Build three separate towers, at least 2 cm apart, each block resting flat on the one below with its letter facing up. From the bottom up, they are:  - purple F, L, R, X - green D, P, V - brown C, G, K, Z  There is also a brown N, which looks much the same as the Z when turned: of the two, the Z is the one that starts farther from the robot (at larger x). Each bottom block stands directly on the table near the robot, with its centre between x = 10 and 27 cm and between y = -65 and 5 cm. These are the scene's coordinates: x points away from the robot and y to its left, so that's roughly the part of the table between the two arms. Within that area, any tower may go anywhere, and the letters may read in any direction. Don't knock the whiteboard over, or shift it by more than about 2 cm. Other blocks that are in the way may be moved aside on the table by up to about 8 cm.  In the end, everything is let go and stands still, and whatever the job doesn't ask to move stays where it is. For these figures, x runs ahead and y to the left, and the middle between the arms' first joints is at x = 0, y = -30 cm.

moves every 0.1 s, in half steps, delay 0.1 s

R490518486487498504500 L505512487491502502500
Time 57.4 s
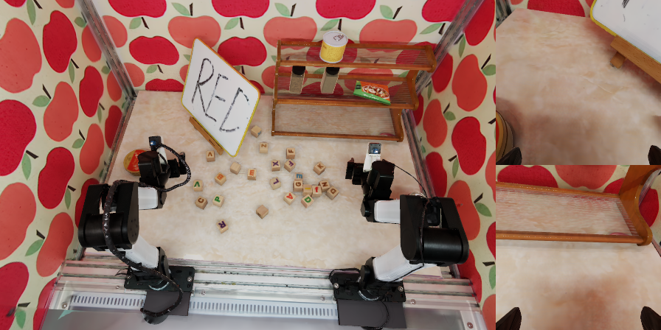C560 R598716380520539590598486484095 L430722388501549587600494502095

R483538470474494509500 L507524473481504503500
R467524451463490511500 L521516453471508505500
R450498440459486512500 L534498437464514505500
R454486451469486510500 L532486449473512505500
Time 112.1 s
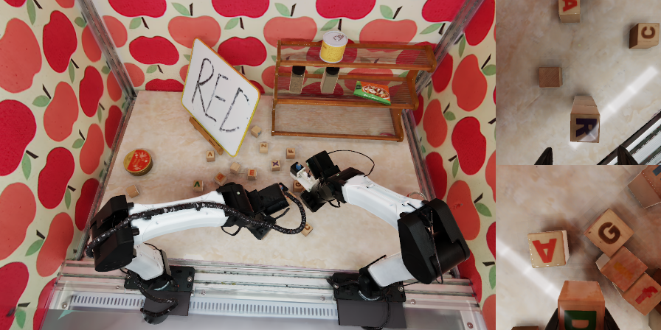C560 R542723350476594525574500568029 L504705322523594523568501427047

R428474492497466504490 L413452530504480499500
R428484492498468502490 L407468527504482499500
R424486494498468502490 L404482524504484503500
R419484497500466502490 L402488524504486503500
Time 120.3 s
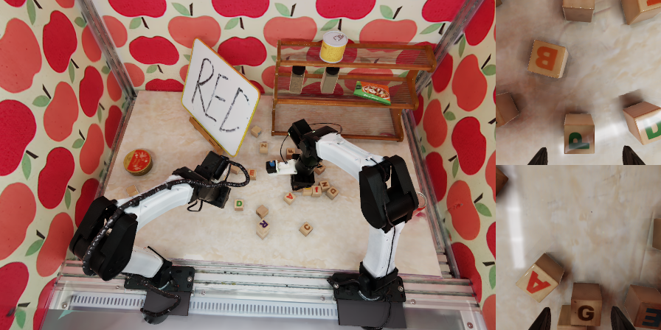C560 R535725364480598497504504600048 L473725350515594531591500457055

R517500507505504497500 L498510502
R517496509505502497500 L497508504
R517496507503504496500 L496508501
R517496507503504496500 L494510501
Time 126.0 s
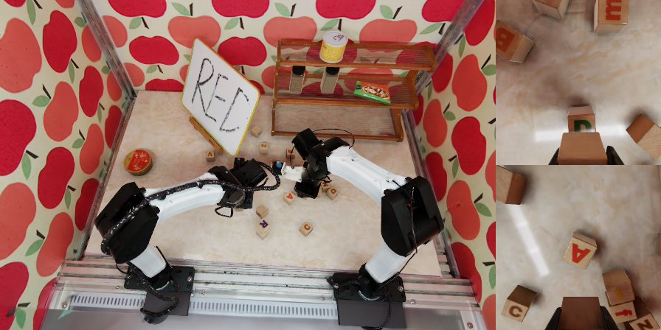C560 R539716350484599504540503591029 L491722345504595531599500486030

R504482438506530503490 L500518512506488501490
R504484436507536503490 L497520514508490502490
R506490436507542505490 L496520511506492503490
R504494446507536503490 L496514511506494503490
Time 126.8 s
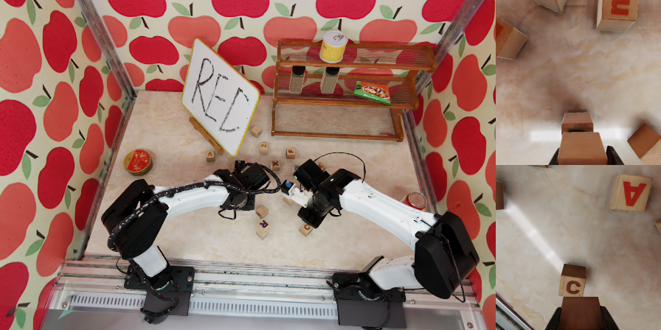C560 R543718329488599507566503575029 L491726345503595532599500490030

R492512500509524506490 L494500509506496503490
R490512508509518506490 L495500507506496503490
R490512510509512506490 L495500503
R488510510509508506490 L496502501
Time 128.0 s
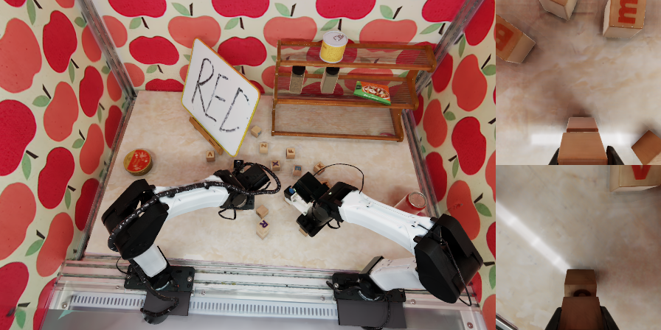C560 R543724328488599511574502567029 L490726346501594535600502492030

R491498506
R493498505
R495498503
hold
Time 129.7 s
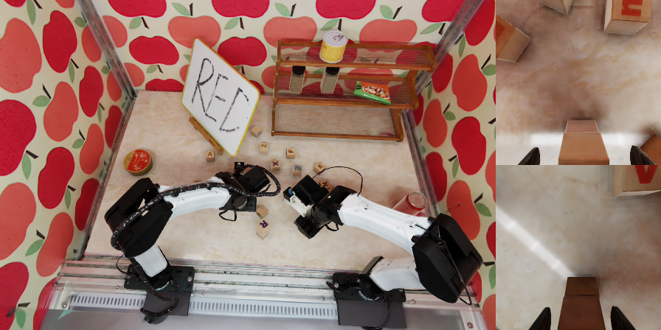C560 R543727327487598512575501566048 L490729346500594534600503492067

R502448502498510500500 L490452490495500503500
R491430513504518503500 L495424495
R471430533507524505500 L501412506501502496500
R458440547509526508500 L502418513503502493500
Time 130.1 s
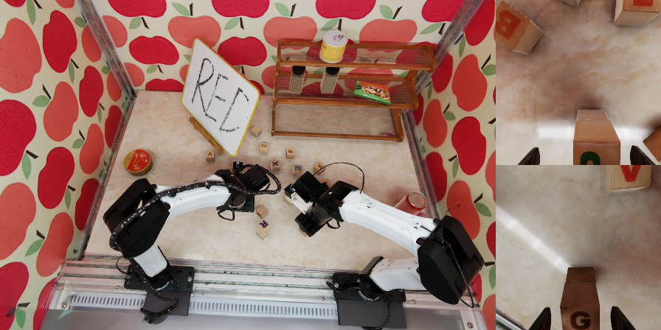C560 R542719329487598514579501561048 L489723345498595532600505491067

R453456552507526505500 L496436511503504494500
R452474560506524503500 L472454519501502496500
R449482566504522503500 L453462532
R447482573506522503500 L441462540503500493500
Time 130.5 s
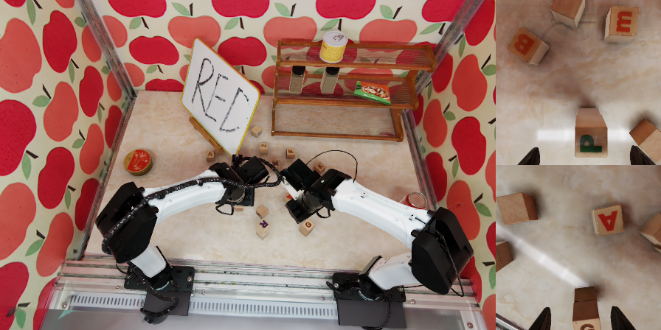C560 R534714338487597519585501552048 L486717348499594533600504492067

R448486580507522503500 L434472538503502494500
R453488587507522505500 L428486533501502496500
R458490590507522505500 L430494535
R465494595507522503508 L432500538501504496488
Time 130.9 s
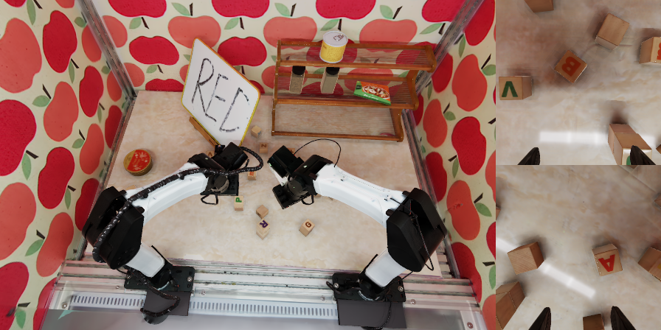C560 R525714349487597521589502545048 L473716355497594533600504496067

R475496601509526504508 L438500539503506494488
R480498604509526504500 L440500539505508493493
R488502604509526504500 L450504537505508493500
R494504607509526504500 L456506536505508493500
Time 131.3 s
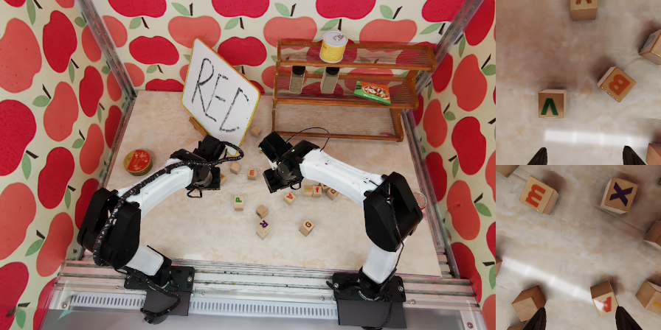C560 R521715363489596526594502534055 L461719360496595531600504499056

R500506606510526502500 L465506534505508493500
R505510601510528502500 L476514528505508493500
R507512589510526502500 L488522520505508495500
R510512577508524502500 L497526514503508494500
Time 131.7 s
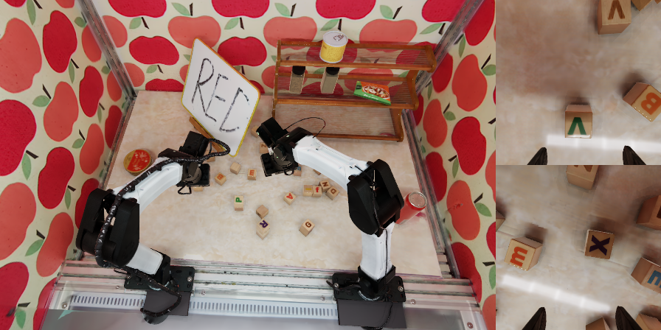C560 R520717376492595530597502522055 L455722363497594533600503498056

R509508561508518502500 L502520513503506494500
R507512550508516502500 L503512515505504495500
R507516540506514501500 L506508513505504495500
R505520538506514501500 L504508511503502494500
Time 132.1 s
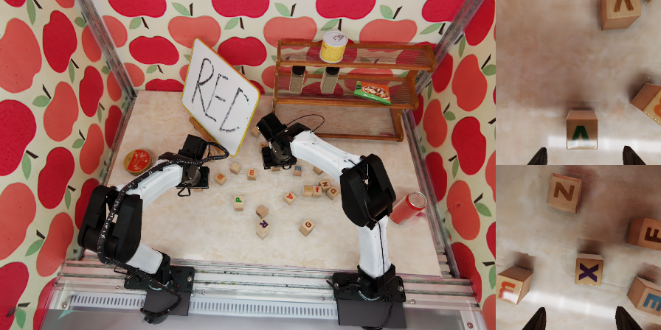C560 R521720382493594532599502515055 L455725364498594533600503496056

R505518536506514501500 L504508509
R506512534506512501500 L502506509
R507510530506510501500 L503504507
R507514528506506501500 L503502507
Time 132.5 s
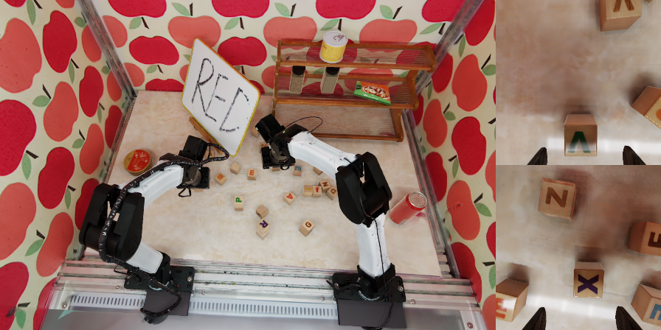C560 R521723383495594533599502511055 L455726364498594534600503496056

R508518524506506501500 L503500507
R508520520504504499500 L503498507
R511520514 L501498504
R512518512 L501498504
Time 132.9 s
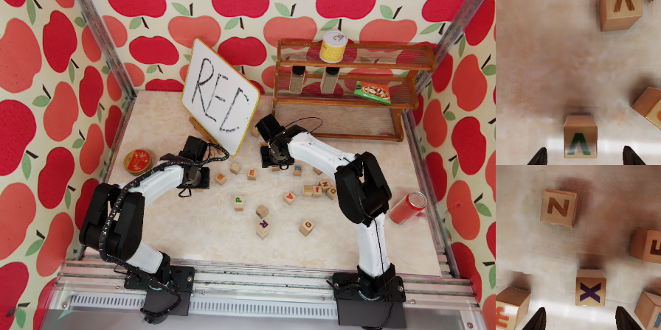C560 R520723385494593535599503511055 L455727364499594534600503496056

R512516512 L501498504
R512516510 L502498502
R513514509
R509508506
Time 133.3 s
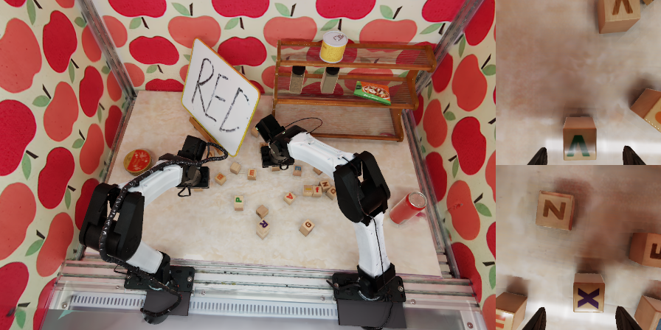C560 R521725386495593535600502510055 L455727365500594534600501495056

R504502503
R500500502
hold
hold
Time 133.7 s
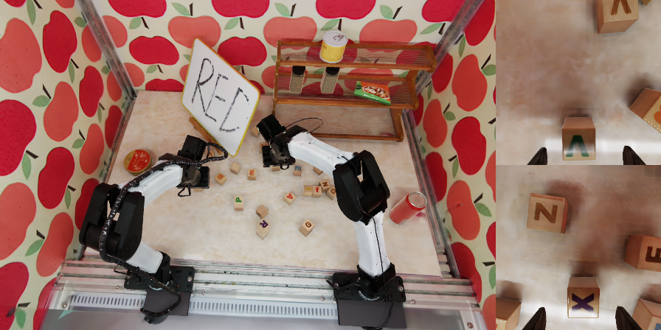C560 R522725386495593536600501509055 L455727365501594534600501495056

R497514506502500502500
R496526511
R496530511504500503500
R498530508
R499524504
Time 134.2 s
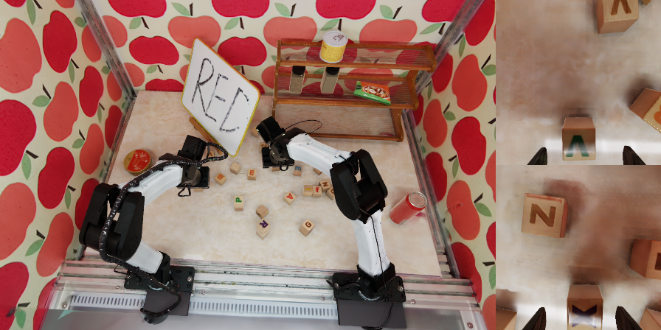C560 R522730387495593536600502509055 L455727365501594534600501495055

R497516504502498502500
R497516506
R500514502
R502516498498500500500
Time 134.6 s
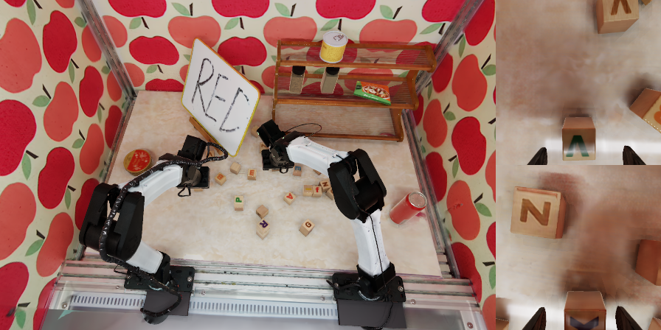C560 R522732387495593537600502509055 L455727365501594534600501495055

R503516494
R501514496496498499500
R501510496
R500504498
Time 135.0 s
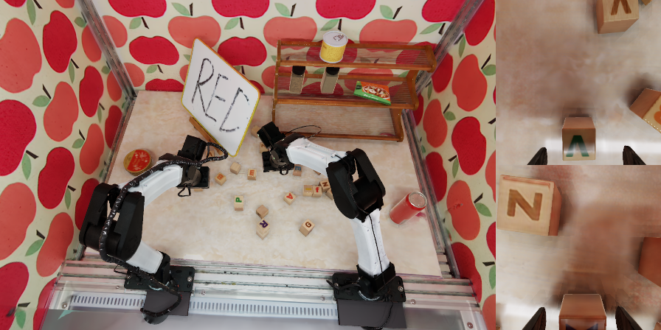C560 R522735387496593536600501509055 L455727365501594534600501495055

hold
hold
hold
R498498500500498502461
R498498498500498502461
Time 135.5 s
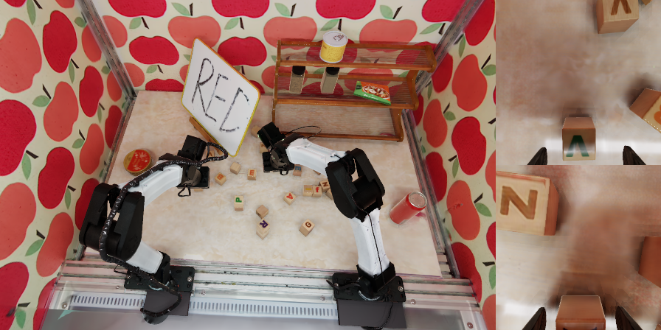C560 R523735387496593535600501508038 L455727365501594534600501495055

R496498497500498502479
R496498497500500500488
R498498500500500500488
R498498500500500500488
R502484490496498497490
R505472483493496497490
R503438474493488497490
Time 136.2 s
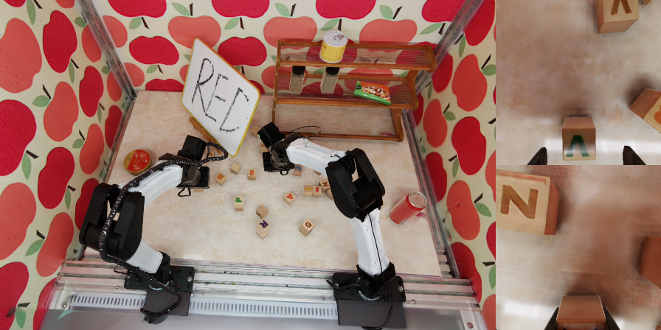C560 R523735386496594534600501509030 L455727365501594534600501495055

R500406469494480497490
R488378447500474500490
R473356430507468505490
R469370417509470508490
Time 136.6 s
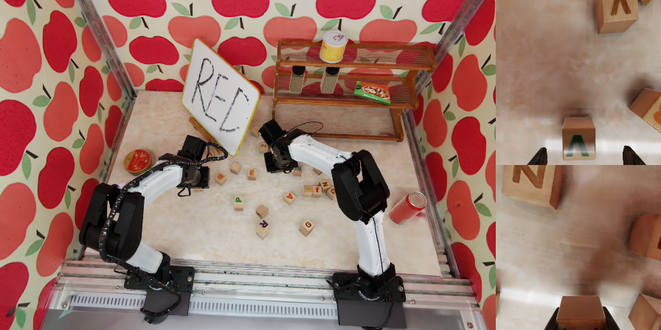C560 R524724381495595531598499518030 L455726365501594534600501495055

R467404404505472505490
R476438404500476502490
R481458407498480500490
R483458407500480500490
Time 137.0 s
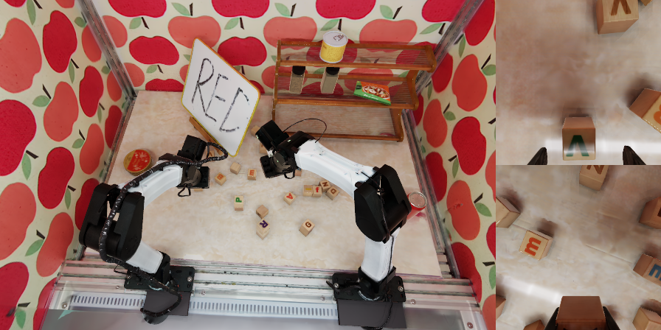C560 R518713367488594532595501531030 L455726365501594534600501495055

R481450407502480502490
R486454434504486503490
R486458436504486503490
R487466428504486503490
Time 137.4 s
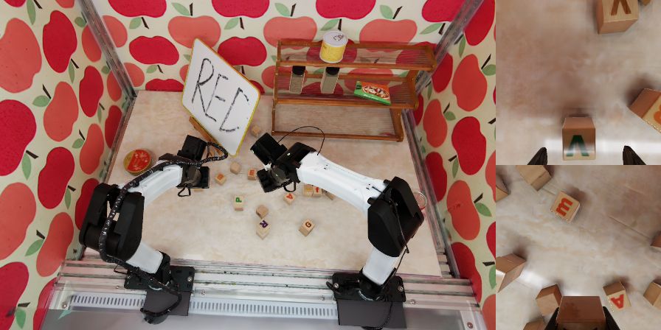C560 R515708356485594531591502540030 L455726365501594534600501495055

R484468411502482502490
R487466430504486503490
R488464435503488505490
R491470429504488503490
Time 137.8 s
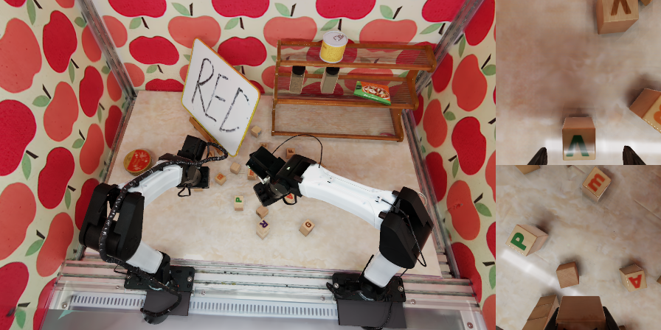C560 R512705345481594529586502550030 L455726365501594534600501495055

R490476415502486500490
R486478412502482502490
R492480427504486503490
R497486442504490503490
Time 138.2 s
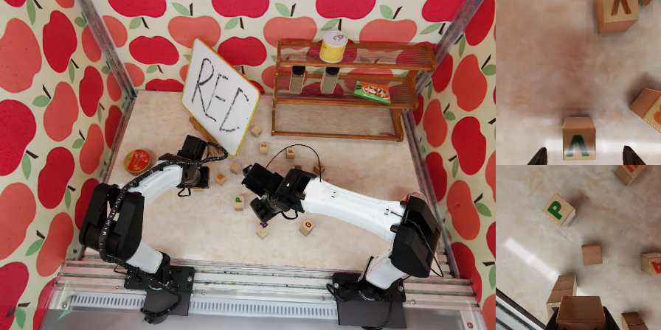C560 R509704333479594526581502559030 L455726365501594534600501495055

R499486461504494503490
R501496476504496503490
R502504488
R502508490506498503490
